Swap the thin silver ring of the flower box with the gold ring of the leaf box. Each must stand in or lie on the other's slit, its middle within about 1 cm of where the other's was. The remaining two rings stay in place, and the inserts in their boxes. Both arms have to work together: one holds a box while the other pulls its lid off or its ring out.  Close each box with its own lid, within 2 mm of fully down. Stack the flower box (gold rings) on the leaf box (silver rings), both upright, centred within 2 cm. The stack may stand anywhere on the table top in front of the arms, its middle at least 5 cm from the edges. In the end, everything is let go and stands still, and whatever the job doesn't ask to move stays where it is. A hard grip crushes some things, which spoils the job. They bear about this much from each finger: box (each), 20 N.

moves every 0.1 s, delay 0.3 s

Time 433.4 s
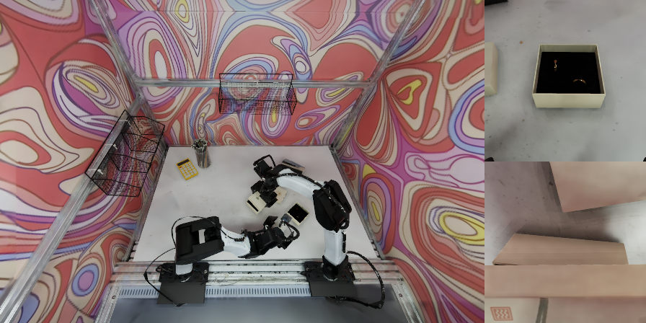C551 R524715358476597499567516428086 L551708324565547559567501426091

R502502498
hold
hold
hold
R497500501
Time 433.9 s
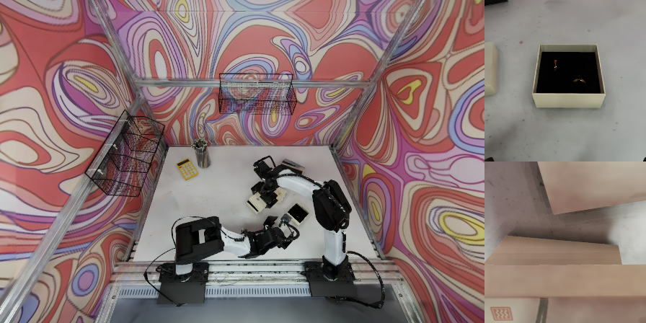C551 R525716357477597498568515428086 L551709324565547559567501426091

R493501501
R490501502
R487499503
R487496505
R488494506
R491497506498502496500
R492500506494503492500
R493503504494503486500
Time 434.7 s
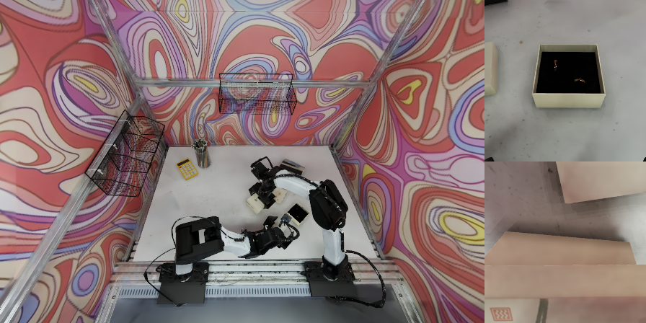C551 R522717357477597497569514429086 L551709324565547559567501426091

R499506499496503481500
R504505495501503480500
R507503495505504482500
R510502498505504487500
R510502502504504491500
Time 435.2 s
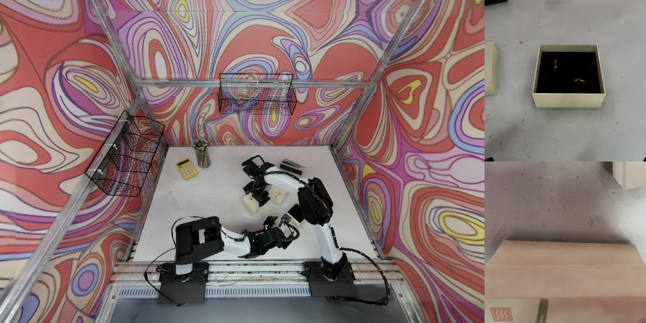C551 R516719359487599493571505429086 L551709324565547559567501426091

R509504505503504494500
R508507504502504495500
R508510503501503495500
R507509503501503496500
R507506503501503496500
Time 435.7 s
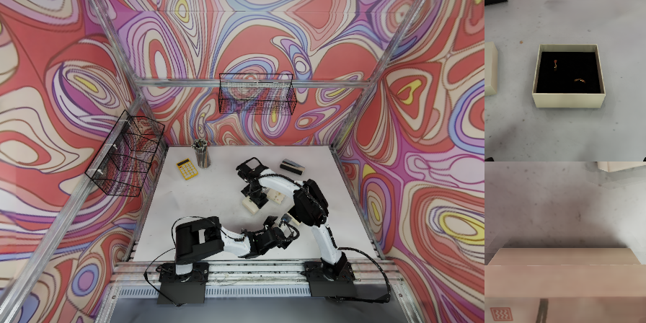C551 R517721357497600497571500429086 L551709324565547559567501426091

R507504503501503496500
R507504502501503496500
R506503502501503496500
R506502502501503497500
R505502502501502497500
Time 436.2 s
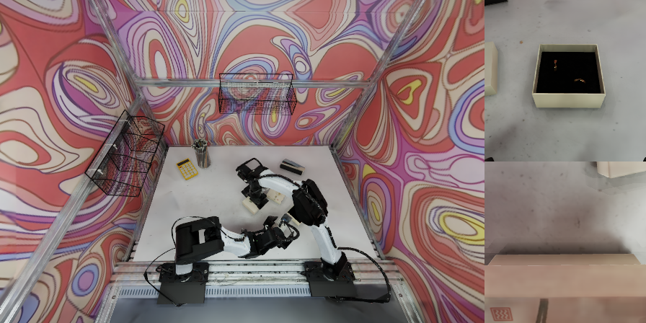C551 R517722358498600497571499429086 L551709324565547559567501426091

R504501501501502498500
R504501501
R503501500
R503501500
R502501500
